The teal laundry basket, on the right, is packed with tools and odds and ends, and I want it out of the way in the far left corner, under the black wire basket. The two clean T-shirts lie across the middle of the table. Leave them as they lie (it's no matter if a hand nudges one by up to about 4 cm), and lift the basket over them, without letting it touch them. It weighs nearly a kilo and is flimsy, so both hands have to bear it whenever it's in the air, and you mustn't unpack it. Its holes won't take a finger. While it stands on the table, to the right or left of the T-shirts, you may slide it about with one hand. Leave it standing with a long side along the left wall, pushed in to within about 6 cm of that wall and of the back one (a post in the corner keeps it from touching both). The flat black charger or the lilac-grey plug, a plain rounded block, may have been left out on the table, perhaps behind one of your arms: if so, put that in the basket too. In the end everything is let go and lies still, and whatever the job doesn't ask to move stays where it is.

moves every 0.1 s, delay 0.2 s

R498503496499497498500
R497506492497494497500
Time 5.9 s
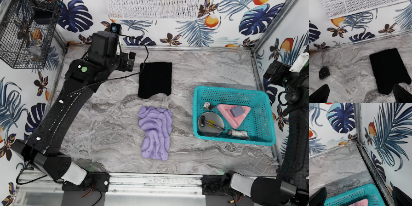C566 R619641340533555576590505457093 L467641361509560580597513479092

R493511485494488493500
R491509478494483490500
R488509472493479487494 L494508502500499500500
R485509471493476486494 L488515504499497499500
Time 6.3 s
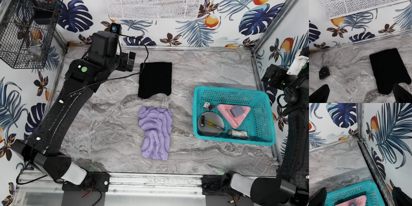C566 R619646338530559575592502462093 L467641361509560580597513479092

R484512472492475486494 L479524507499495498500
R483515473491474486500 L473523510500494497500
R486511481493480490500 L480509508503495496500
R486511481493480490500 L481504508505496495500
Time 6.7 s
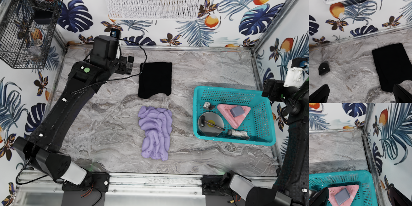C566 R616650329522562575598489481086 L463651362505564576597514482092

R486512479493479489500 L481504509506495495500
R488510481494483491500 L484501507506496495500
R487511479494482491495 L480505508505495495500
R486512477493479490495 L480506510505495495500
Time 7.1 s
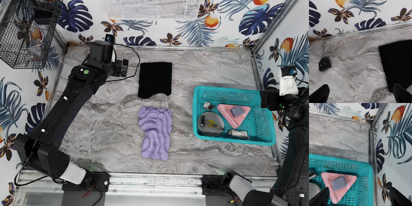C566 R613655324514567573598479500085 L456660365502566575598513486092

R488511480494483492500 L484502508505496496500
R487512478493482491500 L481506509505495496500
R485514477493479490500 L480510510505495495500
R487511480494483493500 L484508508504496496500
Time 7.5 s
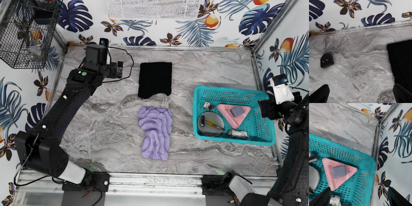C566 R611658319510571570595472515080 L450666366499567574599511491092

R486512478493482492495 L481511510503495496500
R485514476492480491495 L481514513503495496500
R487512480494484493500 L484514511503496496500
R487514477493482493500 L480523511501495497500
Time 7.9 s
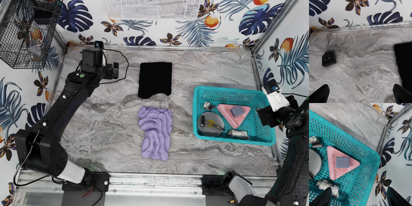C566 R608662313505575566587465534077 L444671368497566575600509496092

R486515476492480492500 L479525512500495497500
R487512479493483494500 L483518512501496497500
R485514477493482493494 L479520512501495497500
R485515474492480491494 L477522513501494497500
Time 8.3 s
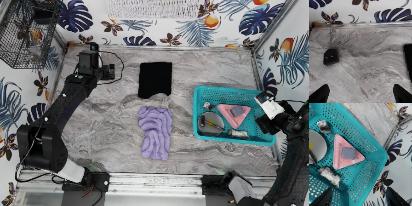C566 R605666308501580560578461550076 L437679371495567574600507501092

R487513478493484493500 L482517511501495497500
R488514476492483492500 L478521512501495497500
R489517473491482491500 L476523512501495497500
R490515477491485493500 L481517510501496497500
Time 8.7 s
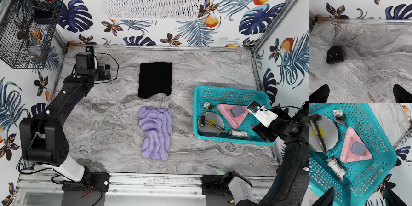C566 R602670303498583555565459564070 L430685374491569572600506506092

R490515474490484492495 L477521511500495497500
R490516473490482490495 L476522512500495497500
R491515476491485492500 L480516511501496497500
R489516473490484492500 L476518512501495497500
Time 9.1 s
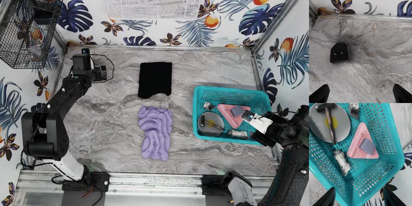C566 R600674297497587549551459575067 L423692376489570571599505511092

R489516473490483491500 L475516513502495497500
R490515476491485493500 L479512513502496498500
R490514476491485493495 L479511513502496498500
R492512479491487494495 L481506514502496498500
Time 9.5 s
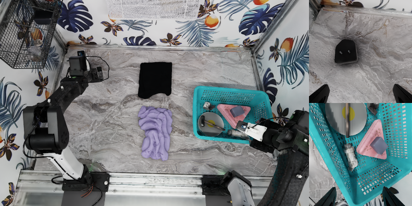C566 R597678292498590543536461585066 L416700378487572568599503516092

R491513479491487494500 L482502516504496498500
R492511480492489495500 L482501515504497498500
R493509483493492496500 L487500512503497499500
R494507485494493498500 L489499511503498499500
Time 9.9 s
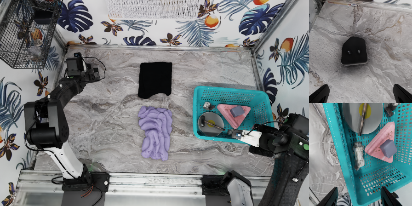C566 R595681288500593537523464590061 L410705380485573566598503519092

R494506487495494498500 L491498511503498499500
R494506487495495499500 L490498511503498499500
R494506487495495499500 L489499511503498499500
R494506488495496499500 L489499511503498499500
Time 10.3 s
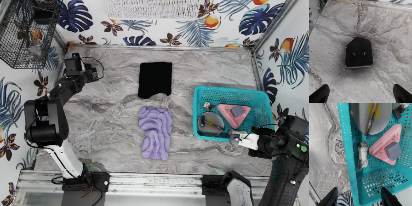C566 R595682285501594535516465592061 L407707381484573566598502521092

R494506488494496499500 L490499510503498499500
R495505489495497500500 L492497509503499499500
R496504490495497500500 L494496509503499499500
R496504490496498501500 L496495509503499499500
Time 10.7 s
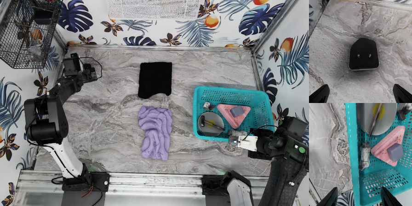C566 R594683284501594534513466593061 L405708382483574566597502523092

R495504491496498501500 L497494509503499499500
R495504491496499501500 L497495508
R496502493497499501500 L497495507
R497501494 L497497506
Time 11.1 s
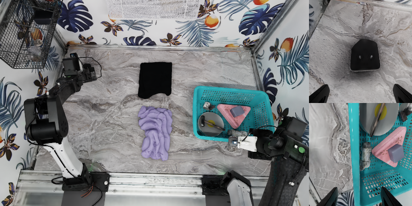C566 R594684284501594533511467594061 L405708382483573566597502523092

R498501497 L498498503
L499499502
hold
hold
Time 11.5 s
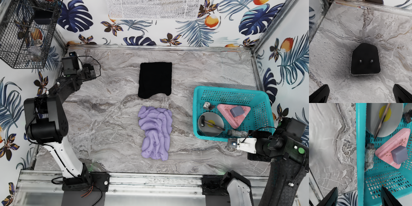C566 R593684282500595531511469595061 L404707384483572567597500524092

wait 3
R501507503 L500506506
R501514506 L500511512
R501526511500500500493 L499520521500499500494
R503531517502500499493 L498526525499498500494
R505530519503501498494 L497527526500499500494
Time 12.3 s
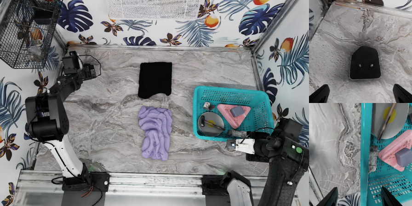C566 R592688282499596528510472595059 L404709386483572567597500524091

R507526521504502498500 L497525524
R508518520505502498500 L497517517
R507512518505502498500 L498510513
R506505514505502498460 L500507505499500501460
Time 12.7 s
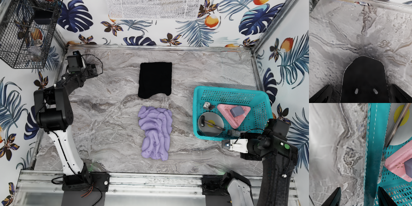C566 R592698284498596527509473596052 L402718395483572567597500525085

R504501511504502498460 L501507501498500501460
R504498508503502499467 L502507498498500500460
R502500502501502499486 L502507496498500500460
R501500501500500499487 L502507496498500500460
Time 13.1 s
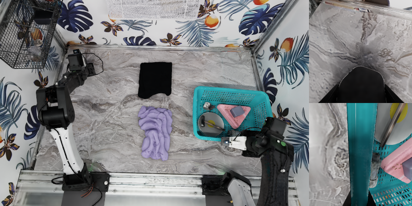C566 R593701288499595530510470595013 L402718398483571569597500525059

R501500501500500499487 L502507496497500500460
R501500501500500499487 L502507496
R497500503500503500490 L504500493498502500490
R493500505500506500490 L505493490498503500490
R486500508500512500490 L507484486498505500490
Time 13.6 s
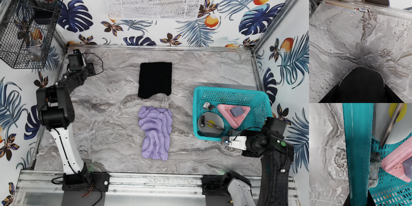C566 R593701288500595530510470595013 L402718398483571569597500525059

R482500511500518500490 L510476483497507500490
R478500513501524500490 L513468481497509501490
R477500514501529500490 L515461482499510501490
R476500515501533500490 L516454484502510501490
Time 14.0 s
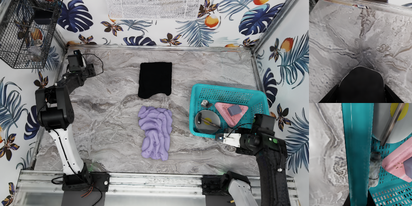C566 R587701290503596529516471594013 L403718395485573567597500523059

R477498518503537500490 L516449486504510501490
R478498519503539501490 L518449487505510501490
R478498518504541501490 L521452487504510501490
R477498517504541502490 L524457486504510501490
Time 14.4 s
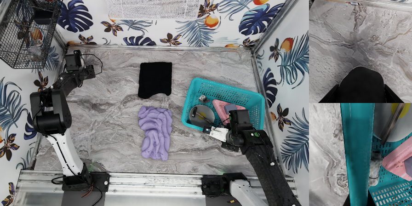C566 R577701294510596527533471590013 L406712390490575566599500516059

R475498516504542502490 L526460485503511501490
R473500513504541504490 L527463484503510501490
R471500512504541504490 L527463484503510501490
R470500512504541504490 L527464484504510501490
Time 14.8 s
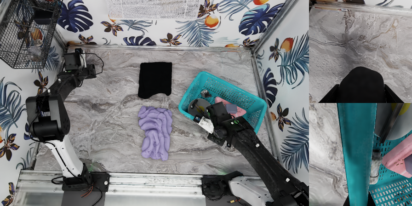C566 R569701299521595522555470578013 L412705386495575566600500509059

R468500512504541505490 L527464484504510501490
R467500511504540505490 L527464484504510501490
R466500510505539505490 L527465484504509501490
R464500510505539505490 L527465483504509501490
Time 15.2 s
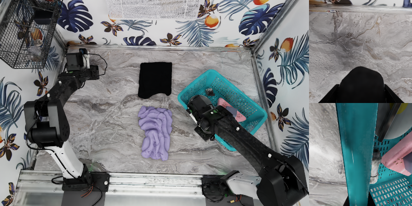C566 R560701302529594516574467559013 L419700382500575566600500501059

R463500510505539506490 L527466482504509500490
R462501510505539505490 L527467482504509500490
R461501509505539505490 L527468482504510500490
R462501508505537505490 L527469481504510501490
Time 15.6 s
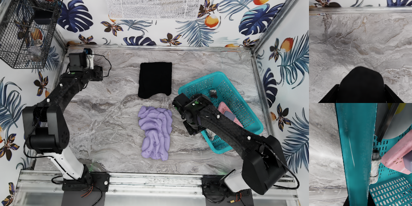C566 R550701305534594508587466536013 L426695378504575566600499494059

R464501507505535505490 L528470481504510501490
R472501506504530505490 L528471481504509500490
R477501506504526505490 L528472481504509500490
R484502505504520505530 L527473481504509500490
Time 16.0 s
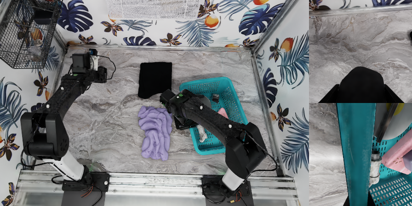C566 R541701307536593501593465512013 L434691373509575566599500487059

R487502505504515505530 L527474480504509500490
R486493503507510505526 L530474479504510500490
R487482500508504504500 L533474478504511500490
R485468498512500504508 L537475476504512500490
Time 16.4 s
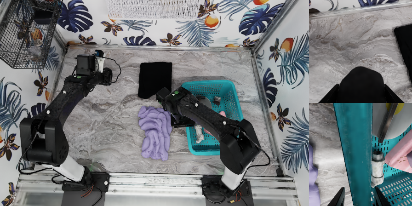C566 R537701308533594498594467497042 L442688368514574565598500480059

R485456497516497505507 L539476475504512500490
R488450498518497505500 L537478475504511499490
R492448498519497505507 L537479475504511499490
R496450499519497504507 L537481475504511499490
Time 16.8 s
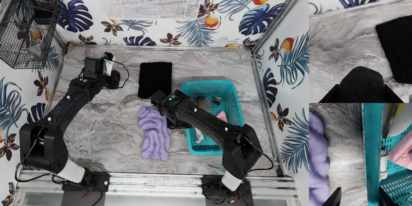C566 R532695306530595508595470497051 L453686362521574564595500469059

R501456499517497502500 L535482477503510499490
R517463502514499505500 L536483476503510499490
R533469505512501508500 L536483476504509499490
R539476506510501508500 L532483477504508499490
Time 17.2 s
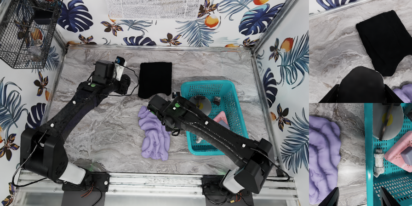C566 R528683304524594525597475499058 L466685356528574561591500458059

R543483508508501508500 L532483478504508499490
R540491510506500509500 L530483480504507498490
R540497510504499509500 L530483480504507498490
R525497509503498508500 L521483484504505498490
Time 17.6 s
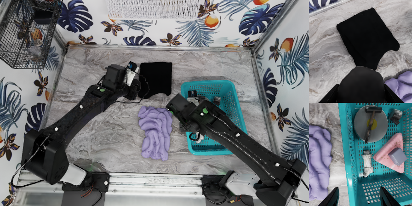C566 R541676303518593532598483495058 L478685349535575557586499449059

R522495508503496509500 L521483485504505498490
R525496509503496510500 L523483484504505498490
R535497508503497512500 L529483482504506498490
R524495507504496509500 L523483485504505498490
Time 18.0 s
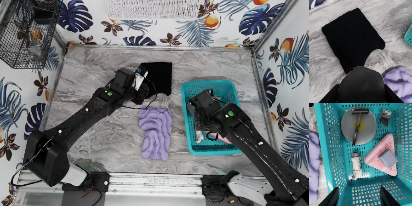C566 R554677304512594533599489493058 L487685344539575554582499442059

R520494507505494510500 L523483487504505498490
R522495509505493510500 L525483488504505498490
R534496510505496512500 L531483486504506498490
R522494509505495509500 L526484490504505498490
